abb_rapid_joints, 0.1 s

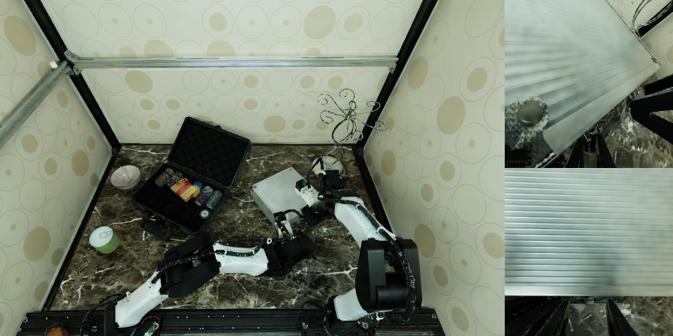R joints 3 86 56 -40 -11 -28, 325 -261 87, 32 22 -92, 53 -85 -2, 36. L joints -74 138 94 5 -39 -66, 288 -224 40, 78 -37 -50, -5 -84 55, 13. Camera -120 -54 892, 64 -1 -77, -1 -100 1
T_ROB_R: MoveAbsJ [2.7,86.1,56.1,-40.1,-11.5,-28.4], vmax, fine, tool0;
T_ROB_R: g_MoveTo 36.2;
T_ROB_L: MoveAbsJ [-73.6,138.0,93.6,4.7,-38.8,-66.3], vmax, fine, tool0;
T_ROB_L: g_MoveTo 12.5;

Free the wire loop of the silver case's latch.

T_ROB_R: MoveAbsJ [2.0,87.2,53.6,-36.3,-12.8,-27.5], vmax, fine, tool0;
T_ROB_R: g_MoveTo 37.5;
T_ROB_L: MoveAbsJ [-73.6,137.9,93.5,5.4,-38.6,-65.9], vmax, fine, tool0;
T_ROB_L: g_MoveTo 0.0;
